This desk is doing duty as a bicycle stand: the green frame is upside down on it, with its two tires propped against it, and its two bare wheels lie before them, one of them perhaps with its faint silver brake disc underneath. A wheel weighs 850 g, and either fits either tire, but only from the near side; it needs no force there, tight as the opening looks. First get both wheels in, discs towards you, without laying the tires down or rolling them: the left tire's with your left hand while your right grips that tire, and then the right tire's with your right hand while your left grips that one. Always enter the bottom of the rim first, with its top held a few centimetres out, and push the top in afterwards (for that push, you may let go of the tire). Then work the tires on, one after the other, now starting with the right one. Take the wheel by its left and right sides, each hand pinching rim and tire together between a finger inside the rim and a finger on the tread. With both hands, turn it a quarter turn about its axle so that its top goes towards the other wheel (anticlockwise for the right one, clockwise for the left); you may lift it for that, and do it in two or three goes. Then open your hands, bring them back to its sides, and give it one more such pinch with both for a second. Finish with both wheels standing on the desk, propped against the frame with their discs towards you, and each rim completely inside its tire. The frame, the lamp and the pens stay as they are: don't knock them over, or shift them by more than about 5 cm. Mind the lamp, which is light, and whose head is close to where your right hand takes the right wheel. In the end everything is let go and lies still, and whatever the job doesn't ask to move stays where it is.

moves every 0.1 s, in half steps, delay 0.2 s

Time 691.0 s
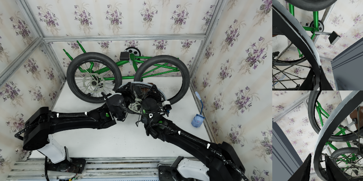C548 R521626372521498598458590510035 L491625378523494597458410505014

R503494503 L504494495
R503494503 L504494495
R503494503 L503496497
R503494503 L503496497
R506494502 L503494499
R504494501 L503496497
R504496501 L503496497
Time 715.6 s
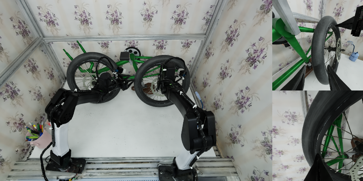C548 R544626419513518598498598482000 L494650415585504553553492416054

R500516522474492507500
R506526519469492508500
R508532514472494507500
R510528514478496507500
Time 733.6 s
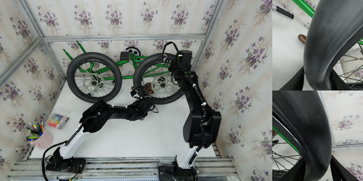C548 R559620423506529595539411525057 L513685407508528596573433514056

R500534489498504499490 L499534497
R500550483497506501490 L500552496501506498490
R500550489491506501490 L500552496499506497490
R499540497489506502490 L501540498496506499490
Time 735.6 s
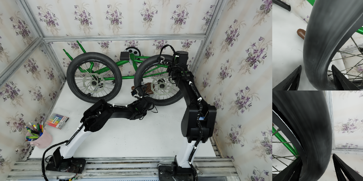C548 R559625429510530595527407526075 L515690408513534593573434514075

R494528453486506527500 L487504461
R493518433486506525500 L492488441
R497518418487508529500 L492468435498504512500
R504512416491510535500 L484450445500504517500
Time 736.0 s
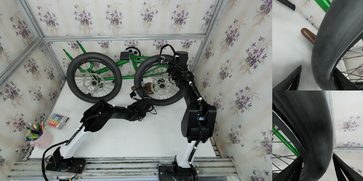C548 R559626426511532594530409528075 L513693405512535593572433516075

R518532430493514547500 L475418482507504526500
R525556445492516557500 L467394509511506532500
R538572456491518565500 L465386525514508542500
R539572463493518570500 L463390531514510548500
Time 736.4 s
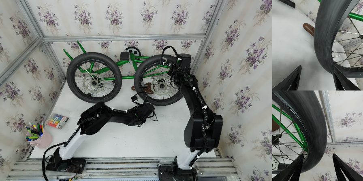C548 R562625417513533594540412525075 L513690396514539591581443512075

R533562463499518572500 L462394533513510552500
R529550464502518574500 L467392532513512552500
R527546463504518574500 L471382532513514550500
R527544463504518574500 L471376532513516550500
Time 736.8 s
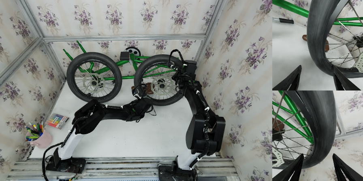C548 R571635413514538591561424522075 L509682400510539592593464505075

R525546462502518574500 L474378531512516547500
R520544465502516569500 L475386527512514543500
R509538469503512561500 L479402522510512536500
R504534472503510555500 L480414518510510531500
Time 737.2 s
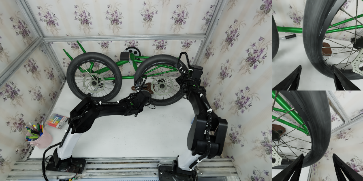C548 R578640410514539591579440513075 L506670404508537592599487496075

R500530472501508549500 L482420515508510524500
R499528474500508547500 L484420515508508518500
R499526474499506542500 L484416515510506512500
R496526475500506540500 L486414514512506509500
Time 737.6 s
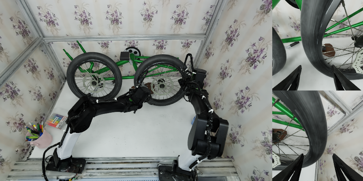C548 R581643409513539591587451508075 L504667405507539592599504491075

R493526474497504537500 L487418512511504504500
R493526474497506535500 L487420512509504504500
R495526474497506535500 L487418512509504504500
R495528474497506535500 L487418512510502502500
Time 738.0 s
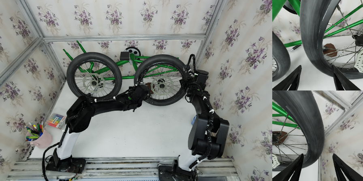C548 R583644408513538592590457505075 L503665406507538592599512488075

R492524476496504533500 L488422510510502497500
R489522479496502528500 L490426509510500495500
R484520479496502526500 L490430509509500493500
R486520480495502526500 L490432509510498491500
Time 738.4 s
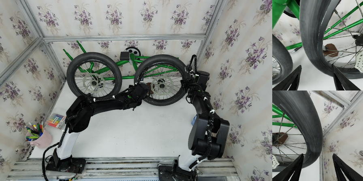C548 R584645408513538592592461504075 L503663407507538592598516486075

R487522478495502526500 L490432509510498491500
R488518481495502524500 L490434509510498491500
R492518486495502519500 L491438507510498491500
R495514492495502513500 L494456504507500494500
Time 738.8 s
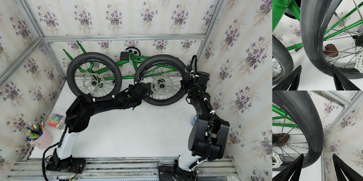C548 R583645406510539592594466504075 L503660407507537593598516486075

R498512495496502509500 L497480501
R499508497
R501504498 L502512501
L502512501
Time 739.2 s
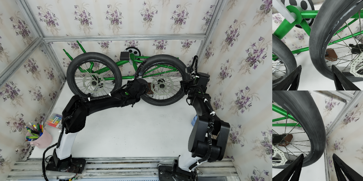C548 R582647405509541591596472504075 L502653408508534594598513487075

L502512501
L502512501
L502512501
L502514501
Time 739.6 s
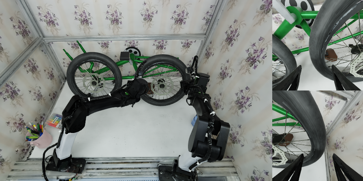C548 R582647405509541591596473503075 L502653408508534594598513487075

L500514500
L500514500
L500514500
R503502514 L501516513499500502500
R505504527505500498500 L500520528502498501500
R506510541505502498500 L501522543
R509514550507502498500 L503518548504500500500
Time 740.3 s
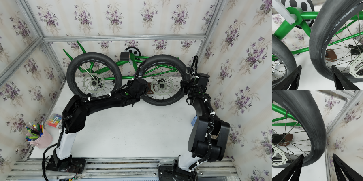C548 R582647405509541591596473503075 L502653409508533594598512487075

R508514552 L507502543505502498500
R506500541507502498500 L510488525506502496500
R503486531507502498500 L513480511506502496500
R502484524507500498500 L513480505504502495500
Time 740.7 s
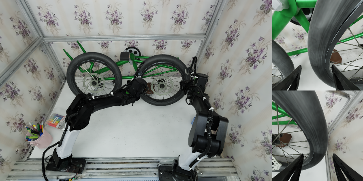C548 R583651409509541591596473503075 L500659416506533594598514488075

R500488522 L512486502
R499494521 L512488502
R501494520 L510490502
R500498522 L509494505
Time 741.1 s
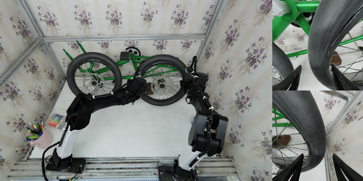C548 R584650410509539591596472502075 L501657416507532594598513488075

R499502519 L507500509
R499506519 L505506515
R499508519 L502508518
R499506521 L499508521
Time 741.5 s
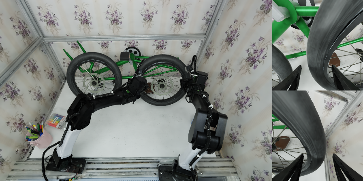C548 R584650413509538592596471502075 L503656417508531595599512488075

R499508519 L496506522
R499506519 L497506520
R500506517 L497506518
R500504513 L498504512
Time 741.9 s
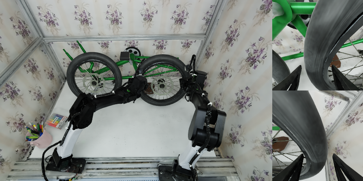C548 R584651416509538592596471502075 L503657420508531595599512488075

R497504507 L497504507
R499502504 L498502506
L497500503
R497502503 L497500503
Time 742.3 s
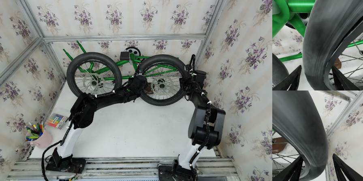C548 R584651417509538592596471502075 L503658421508531595598512487075

R497502503 L497502503
R499502504 L497502503
L497502503
hold
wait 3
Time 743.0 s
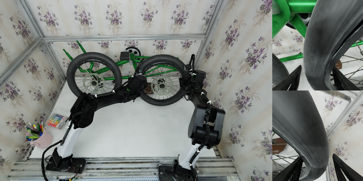C548 R584651418509538592596472502075 L502658421508532595598512488075

R501502498500500500460 L500500500500500500460
R501500498500500500460 L500500500500500500460
R503500499500502500460 L500500500500500500460
R501500498500502500460 L496500500500498500460
R501500498500502500460 L496500500500498500460
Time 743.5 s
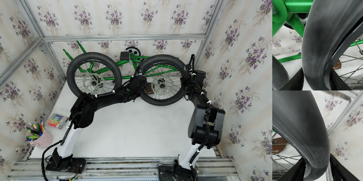C548 R584651418509538592596472502058 L503658421509532594598513486057

L496500500
R498488493 L496488494
R499478487500500500490 L494476487
R499468480 L494466481
R496458475 L494456476
R496458475 L494456476
R498460476 L491456478
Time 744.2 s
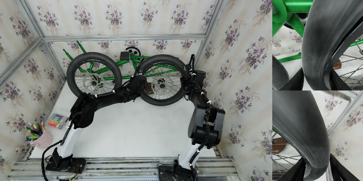C548 R584651417509539592596471502058 L503658421509532594598513486057

R497460480 L490458481
R498460482 L492458482
R497460484 L492458482
R497460484 L492458482
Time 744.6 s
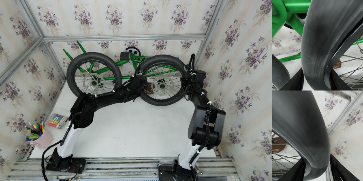C548 R584651417510540591596471502058 L503658421509533594598514486057

R498462489 L490460486503496497490
R498462495506498500490 L493462491506496496490
R496452505510496495490 L495468496508494490490
R494442511514494490490 L494474498508494484490
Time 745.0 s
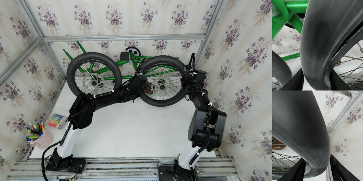C548 R584652414510544589596472503058 L503657418508536593598516485056

R487424517515490478490 L495490496509490471490
R485406522517488466490 L495506492508488460490
R481392527517486455490 L501522492509486448490
R479382528520484448490 L507534492509484441490
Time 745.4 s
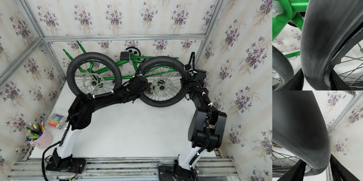C548 R582650414509547588595469507058 L501658416507536593599512488056

R474380531521482444490 L515538493509484437490
R467378532522480442490 L519538494509482435490
R460378534524478443490 L522536498510482433490
R454378536524476441490 L528540500513480432490
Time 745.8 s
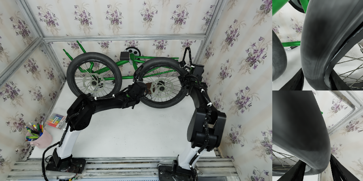C548 R578643415512548587586451515058 L501667411507537593600492496056

R450386537524476441490 L533540504513480432490
R448396536523476445490 L534538506513482437490
R449412532521478455490 L526530510512484445490
R452424531519480460490 L523522513511484453490
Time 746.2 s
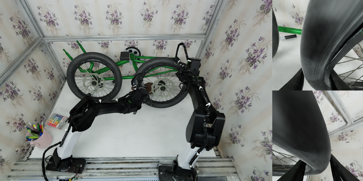C548 R574633417516544588571433521058 L505675407508535593595469503056

R455432530519480467490 L520518516512486457490
R456438531518482470490 L517514517510488461490
R459440530518482475490 L514508520511488466490
R461444530518482475490 L513506522510488467490
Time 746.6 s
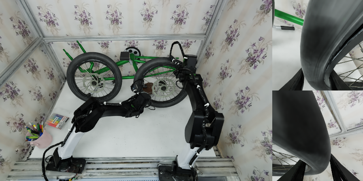C548 R570629418517542589560424524058 L508679405509534594590457508056

R465448530518484479490 L511502523511490472490
R466448528518484479490 L512502524511490470490
R465448530518484479490 L512502526511490470490
R466446528518486481490 L512498526512490473490
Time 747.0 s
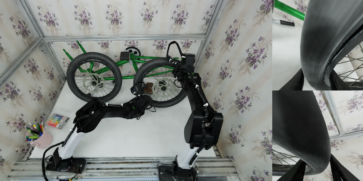C548 R568628418517541590555420526058 L509682404508534594587451510056

R471448527519486484490 L509494527512492474490
R476450525518488487490 L508490529512492479490
R479452526519490490490 L507488528511494481490
R480452525519490490490 L507488528511494481490
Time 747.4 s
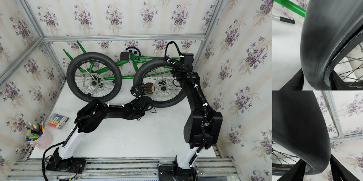C548 R566627419517541590551419527058 L509683404508534594585448511056

R479452526519490490490 L506486530511494481490
R483456523518490492490 L507486528511494483490
R489460519517492494490 L504482523509496486490
R493464514516494497490 L503480516507498488490
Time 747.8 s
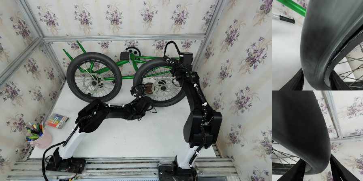C548 R564626420516540590548417528058 L510684405508532594583445512056

R494468511515496499490 L500482511505498491490
R499474508513498500490 L502484507505500491490
R502480505510500502490 L505486504503500493490
R507486503508504501490 L506490500
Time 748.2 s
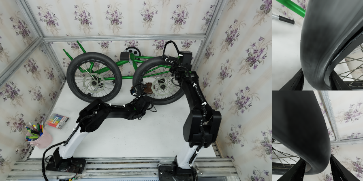C548 R562623422513536593545415526058 L509683407507530595581443512056

R510490502504506501490 L508494496
R511494500504506501490 L508494496
R511494500504506501490 L508494496
R511494500504506501490 L508494496
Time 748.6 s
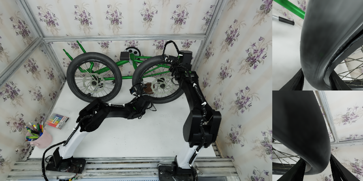C548 R562622422512534593545414525058 L509682408507529595581442512056

R511494500504506501490 L508496496
R509494499 L506496496
R506496500 L506498496
R506498500 L506498496
R506498500 L506498496
R506498500 L506498496
R504498500 L504498495
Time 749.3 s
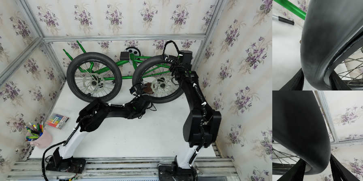C548 R562622422512533593545414525058 L509682408507529596580441512056

L504500495
L504500495
L503500497
L501500496
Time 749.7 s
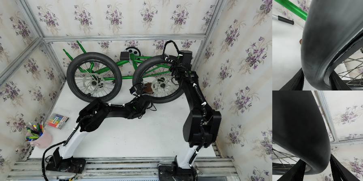C548 R562622422513533593546415524058 L510682408507529595580441512056

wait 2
R501506492500502500490 L500506496500504500490
R499514485500506500490 L500512496500506500490
R500528466498512499490 L497528490500512500490
R502534449499516497490 L499538485501518498490
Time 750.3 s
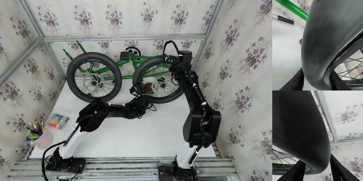C548 R563623422515533593547415523058 L510683408508529595580441512056

R504526467494514498490 L501530492496518499490
R507530492485514499490 L503528499489518500490
R512538530473510503490 L504526508477514504490
R511544555467508503490 L500526511470512506490
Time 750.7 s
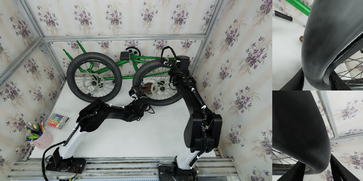C548 R563626418520532593547414519059 L510686407513529595579439507056

R509544555466504504490 L499524508470510506490
R507542537473504505490 L499524502474508507490
R508536514480502503490 L500522494480506507490
R507534503482502502490 L499520491484506509490
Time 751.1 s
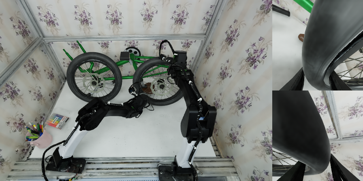C548 R563628426522541589548416527059 L510687410516537591578439511055

R506530500486502503490 L496518492488506508490
R504530500486502503490 L495518492490506509490
R504530500486502503517 L495516492490504509521
R504530500486502503517 L495516492490504509521
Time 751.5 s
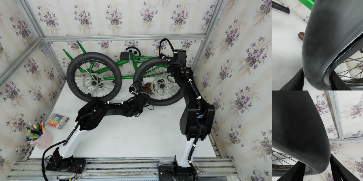C548 R563628426523542588548417528059 L510688410517539590578439512055

R504530500487500501515 L495516492492504510519
R503540497485498501500 L487534489490504520500
R501540496485498499500 L486540491490504520500
R501540496485498499500 L486540491490504520500
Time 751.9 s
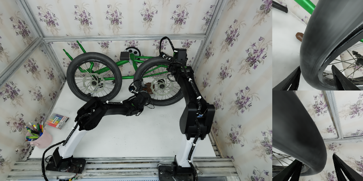C548 R563627427523542588550417527075 L512684410519538590575435512075

R501540496485498499500 L486538493491504518500
R499536491486498497500 L484530485494502515500
R497530484486498497500 L484522481496500511500
R493520463488498498500 L484506464497498507500
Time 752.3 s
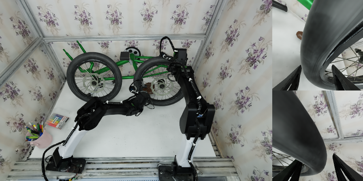C548 R563627427523542588550418527075 L511687409519542589578439512075

R487510444488500498500 L485488449
R490510430488500504500 L484472447502498507500
R491508422490500509500 L485462449504500512500
R501530430494500521500 L481460471507500522500
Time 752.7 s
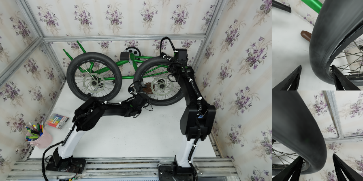C548 R564625424523542588550418526075 L509685403519544588581442511075

R512550440497500531500 L471462491508502535500
R521570455500502539500 L467466507511502545500
R522576465503500544500 L467462515513504552500
R516572470506498547500 L468452522515504552500
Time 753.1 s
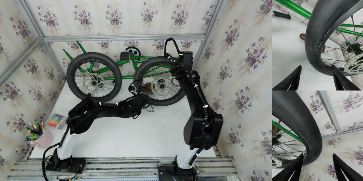C548 R569626415523541588561423520075 L508677399519542589587450506075

R512562468510496548500 L469440527517506551500
R507552469512496547500 L471434527516506549500
R500544470512494543500 L471440526515504544500
R494540476507494537500 L477452521513502539500
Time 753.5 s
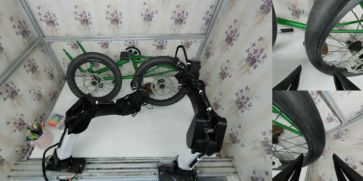C548 R577634412518540590577437512075 L505670402514540590596472497075

R489538479505492532500 L478464518511502534500
R487538478503492527500 L482472515508500529500
R486540475500492523500 L484472515509500522500
R483540477497492520500 L485470516508498518500
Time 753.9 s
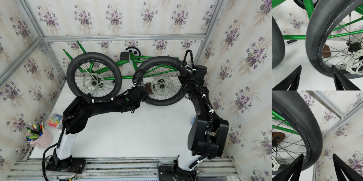C548 R580637410514534593586449506075 L503664404512538592599489492075

R483540477497494518500 L486468514509498516500
R481538478494492515500 L489474513507496509500
R482542478493494514500 L487474512507496509500
R485540477493494514500 L487474512507496509500
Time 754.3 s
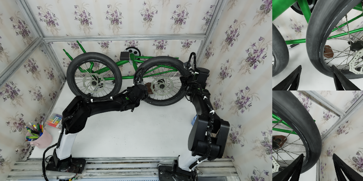C548 R582638409512531594590456504075 L502662405511537592599498489075

R482544478491494512500 L487476512507496509500
R479544477490492509500 L489478511507496505500
R475538480489492507500 L492482510506494500500
R475536480489492507500 L492484510504494500500
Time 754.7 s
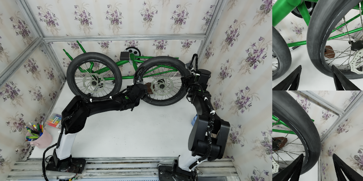C548 R583638409511530595591459502075 L501660405510536593599503488075

R475536480488492504500 L492484510505494498500
R477538481488494504500 L492486510505494498500
R480534484488494504500 L493490508503494497500
R485528490490496503500 L496490505503496497500
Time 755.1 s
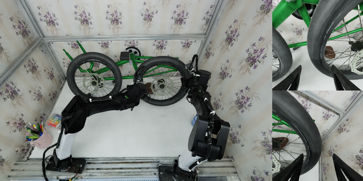C548 R582639408509530595592460504075 L501659406509536593599504489075

R489522494491498501500 L501494503
R493514495493498502500
R496506499
hold
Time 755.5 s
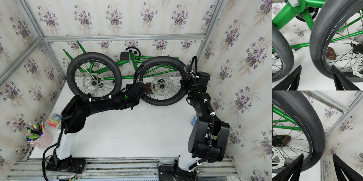C548 R581643406508534594592462506075 L500658406508534594599504491075

R497496501
R499494502
R499494502
R499494502 L503504499
